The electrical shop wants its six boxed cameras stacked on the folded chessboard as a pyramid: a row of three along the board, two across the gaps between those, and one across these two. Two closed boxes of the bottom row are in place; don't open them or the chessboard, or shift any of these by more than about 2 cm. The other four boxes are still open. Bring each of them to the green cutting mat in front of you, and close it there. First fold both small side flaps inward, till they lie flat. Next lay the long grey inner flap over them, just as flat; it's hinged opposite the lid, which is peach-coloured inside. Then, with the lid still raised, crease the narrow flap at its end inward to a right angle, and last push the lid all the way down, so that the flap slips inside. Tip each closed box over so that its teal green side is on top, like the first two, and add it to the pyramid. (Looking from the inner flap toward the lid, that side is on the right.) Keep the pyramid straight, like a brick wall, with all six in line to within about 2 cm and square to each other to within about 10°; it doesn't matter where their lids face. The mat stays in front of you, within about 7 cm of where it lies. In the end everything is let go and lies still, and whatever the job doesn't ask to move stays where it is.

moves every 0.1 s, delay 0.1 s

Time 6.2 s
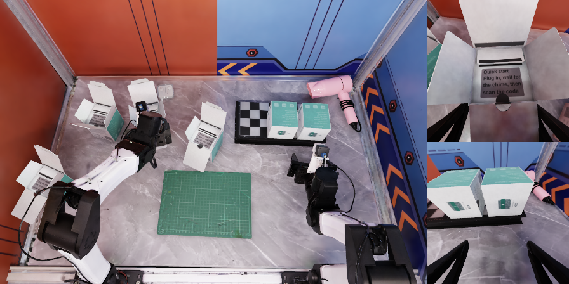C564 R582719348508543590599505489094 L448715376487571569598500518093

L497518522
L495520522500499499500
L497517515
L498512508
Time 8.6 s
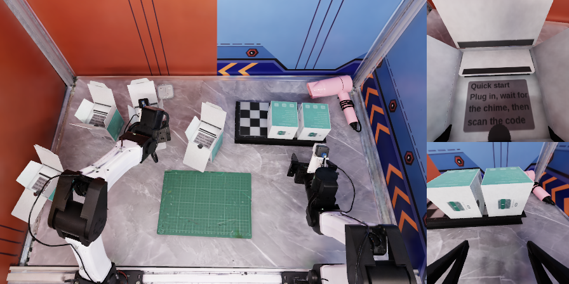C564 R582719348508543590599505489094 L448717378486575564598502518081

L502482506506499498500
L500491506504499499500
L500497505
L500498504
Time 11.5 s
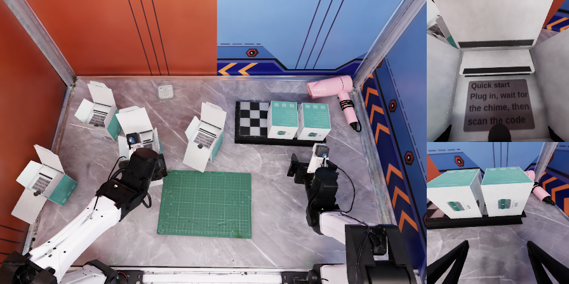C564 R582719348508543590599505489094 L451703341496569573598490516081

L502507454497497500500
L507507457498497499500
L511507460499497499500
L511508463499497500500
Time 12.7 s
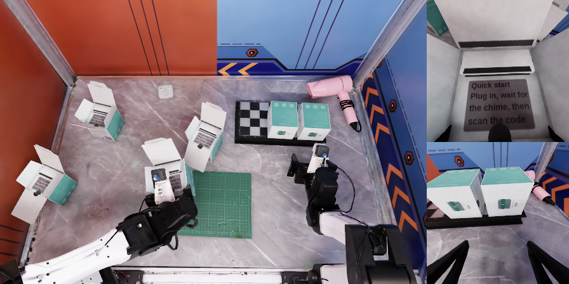C564 R582719348508543590599505489094 L477702317510565575597477507081

L510510497500498504500
L504511494500498506500
L503514492499499508500
L500517490498500510500
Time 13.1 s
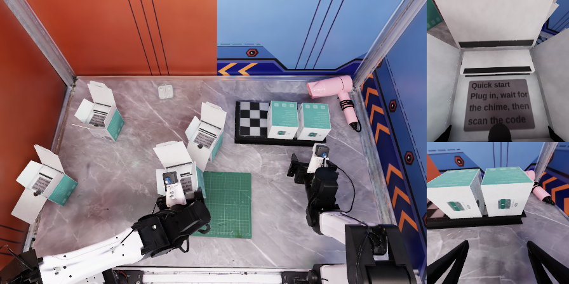C564 R582719348508543590599505489094 L483704315512565576597476506081

L497515492498499510500
L494513494498499510500
L493513494499499510500
L492513494499499511500
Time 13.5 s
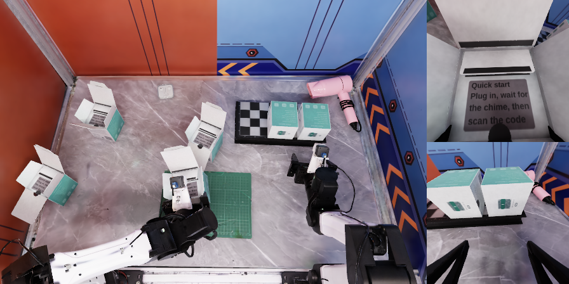C564 R582719348508543590599505489094 L486706313512566575597477505081

L493514493498499511500
L492513495498499511500
L489511497499499510500
L487510498499498510500
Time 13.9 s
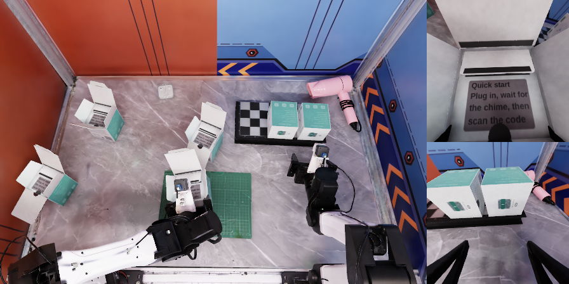C564 R582719348508543590599505489094 L487708312511567574598479504081

L486509498499498509500
L486509498499498509500
L487509498500499509500
L488508498500499508500
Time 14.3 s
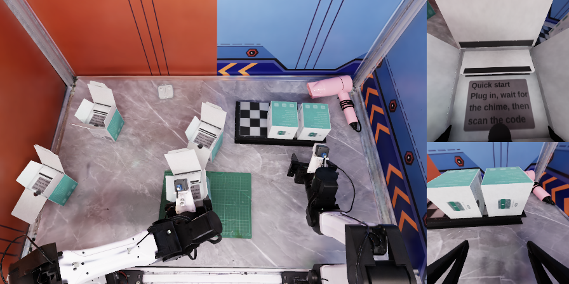C564 R582719348508543590599505489094 L486708312509567574598482505081

L491506498500499507500
L493505499499500505500
L496503499
hold
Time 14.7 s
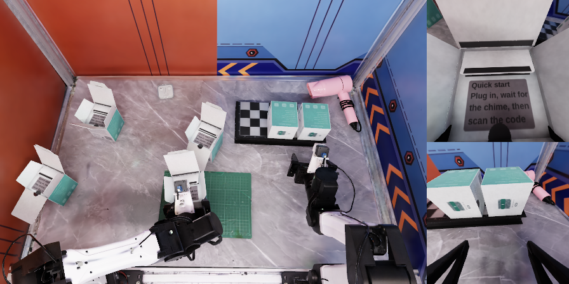C564 R582719348508543590599505489094 L484710312505567574599487506081

hold
hold
L500514500498500505500
L500529500496500510500
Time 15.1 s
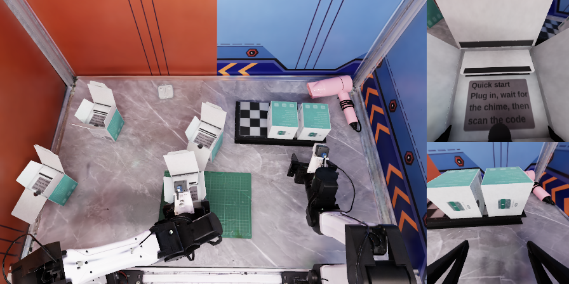C564 R582719348508543590599505489094 L484710312504568573599488506081

L501531500495500511500
L502523501497500508500
L504507501
L505501501
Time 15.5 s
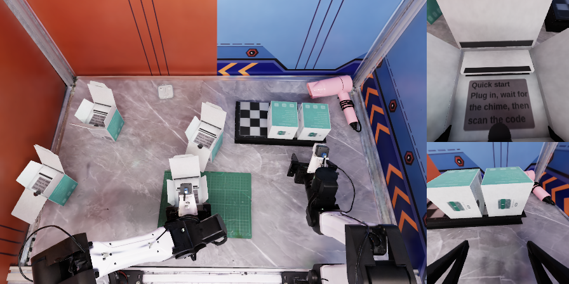C564 R582719348508543590599505489094 L483719311495571571600500506081

L503501501499500500514
L503501501499500500513
L503502500499501500509
L501506497
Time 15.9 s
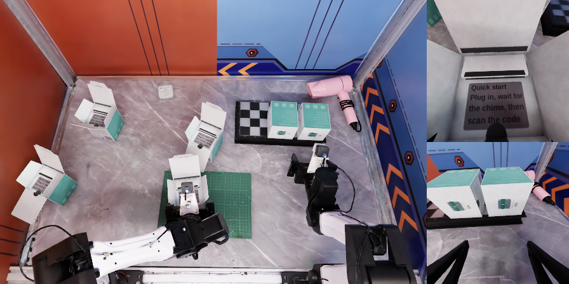C564 R582719348508543590599505489094 L484718312496569572600499507093

L500507497497501501500
L499507497497501501500
L500500490498503498500
L501493483499506496500
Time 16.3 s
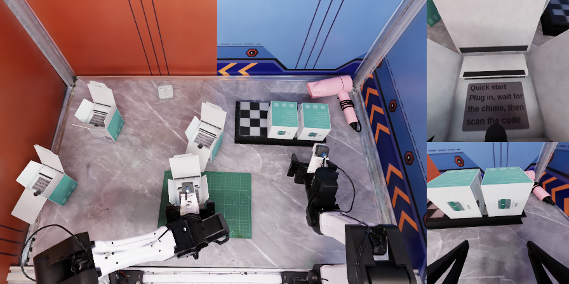C564 R582719348508543590599505489094 L484718312496569572600499507093

L501488477500508494500
L501481475501509491500
L500475476502509488500
L500472477502509486500
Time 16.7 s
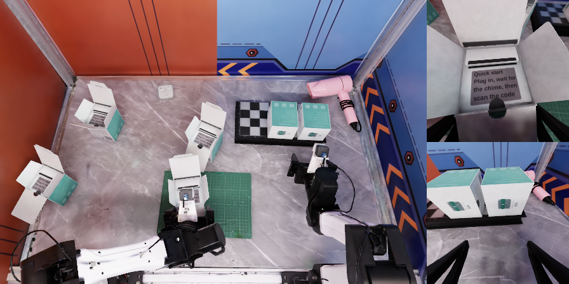C564 R582719348508543590599505489094 L485714305507568573600492498093

L495474475500511490500
L490478474499513495500
L487486480497512504495
L484492487495510511495
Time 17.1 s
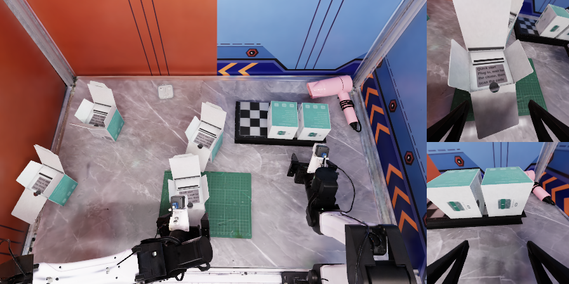C564 R582719348508543590599505489094 L484704299522564573597481487092

L485496492493509516492
L488492493493509517495
L496482495493512516487
L501477496493515517489
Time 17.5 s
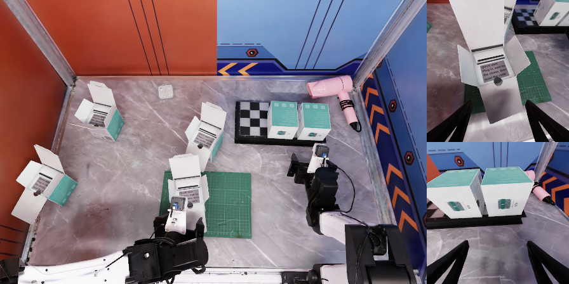C564 R582719348508543590599505489094 L482701297519570569598494479080

L505479498493520514486
L506484500494525511491
L501494501494528508488
L500494501494530505492
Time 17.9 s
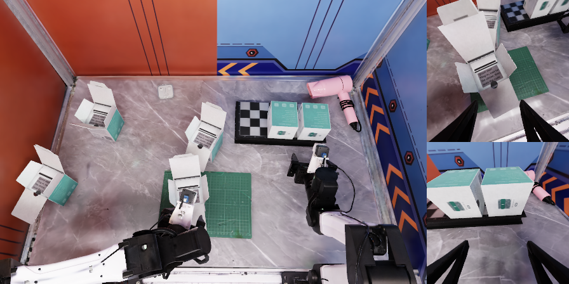C564 R582719348508543590599505489094 L484696299522576561592505462062

L501493501495532502489
L500496500495533502493
L500500499495534503489
L500500499495534502492
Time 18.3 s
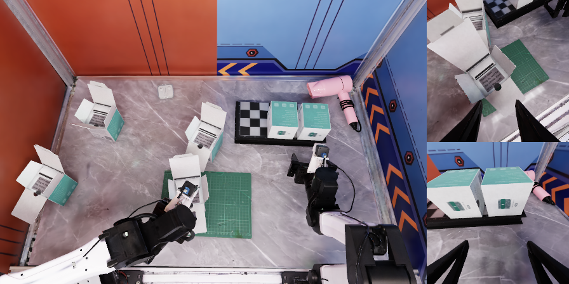C564 R582719348508543590599505489094 L481694302532580551580505440049

L501498498495534501489
L501497498496534500493
L501494497496533500489
L501492498496533500492
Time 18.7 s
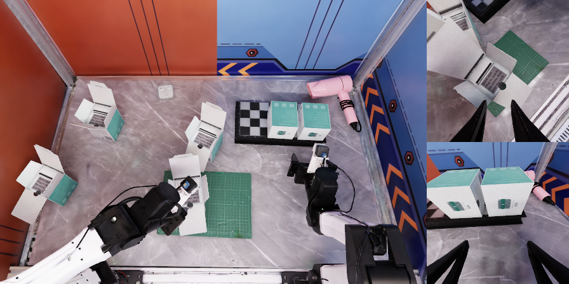C564 R582719348508543590599505489094 L478695305540584537562505422035

L502491499496532500489
L501493499496532500493
L499494498495532500489
L498494497495531500492
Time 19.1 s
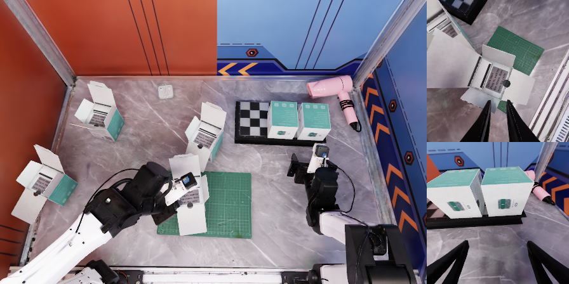C564 R582719348508543590599505489094 L476694309543587523541504409021

L498493497495531500489
L498493496495531499493
L500492498495524498493
L501493498496517497500
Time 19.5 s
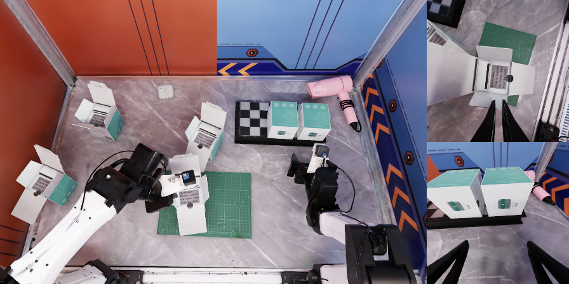C564 R582719348508543590599505489094 L474694312543590509517501402008

L503492497497511496500
L503492498497507496500
L504492500497505496500
L504492502497504496500
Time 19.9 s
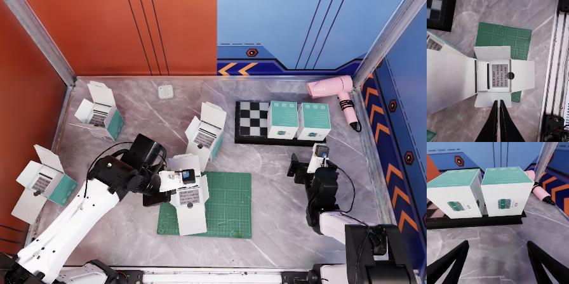C564 R582719348508543590599505489094 L474693314543590505510500400004

L504493501497503495500
L503493499497502495500
L504493496497502495500
L504493495497502495500
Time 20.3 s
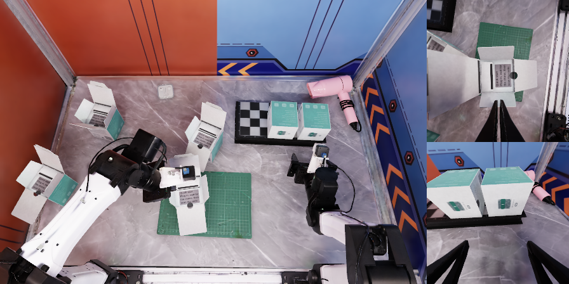C564 R582719348508543590599505489094 L473693316542591504509500400004

L505493495497502495500
L505494495497502495500
L505494495497501495500
L504494496498501496500
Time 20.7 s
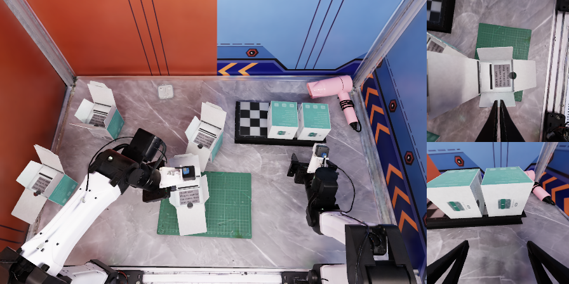C564 R582719348508543590599505489094 L474693315544590502507499400004

L503496497499501497500
L501497498
hold
hold
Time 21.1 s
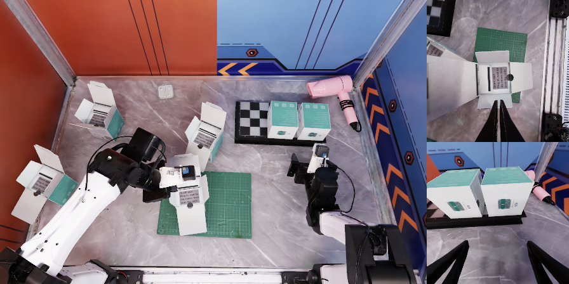C564 R582719348508543590599505489094 L475692314546589500507497400004

hold
hold
L507502500500497506500
L514504500499495512500
L518506502498493517500
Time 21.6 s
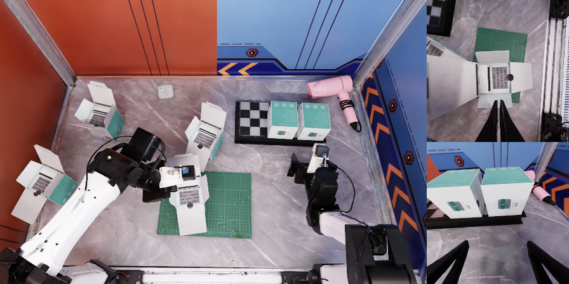C564 R582719348508543590599505489094 L476691314544590501507498400004

L517510505497491520500
L520513506496490524500
L526512505496491527500
L520509503497493522500
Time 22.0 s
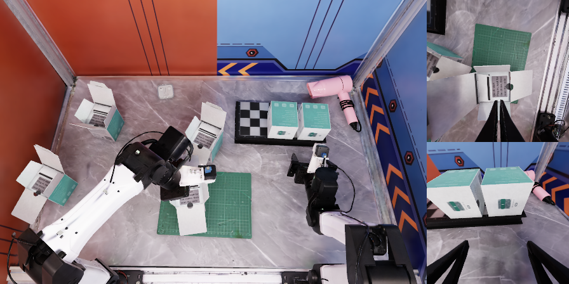C564 R582719348508543590599505489094 L487692315527596500509497400004

L518509504498493517500
L515508506500493514500
L525505511502495512500
L533507511502497512500
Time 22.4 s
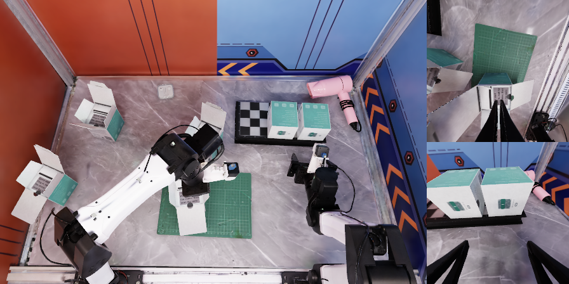C564 R582719348508543590599505489094 L497692318517598501512499401004

L526523506501498510500
L515537502500499508500
L507547499499500506500
L493528504501500502500
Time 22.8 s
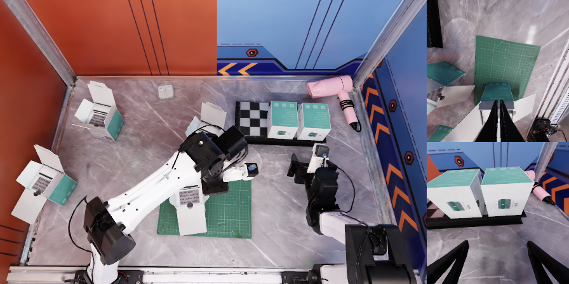C564 R582719348508543590599505489094 L504700318511599499510498400004

L480508508503500498500
L477497510506501491500
L477488511508501483500
L480496506509501480500
